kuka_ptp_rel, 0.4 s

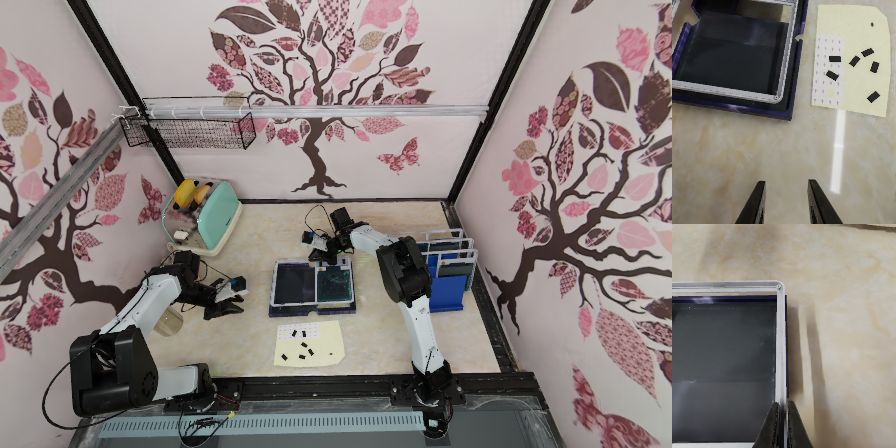R joints 25 130 95 -29 -45 -55, 406 23 63, -2 77 -64, 100 3 0, 6. L joints 9 77 48 -60 37 87, 217 230 109, 10 -59 -80, -98 -18 1, 29. Camera -127 -62 892, 64 0 -77, -2 -100 -1

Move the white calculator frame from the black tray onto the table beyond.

R: PTP_REL {A1 -0.08, A2 0.21, A3 0.19, A4 -0.21, A5 0.02, A6 -0.13}
R: GRIP(0.0)
L: GRIP(28.7)
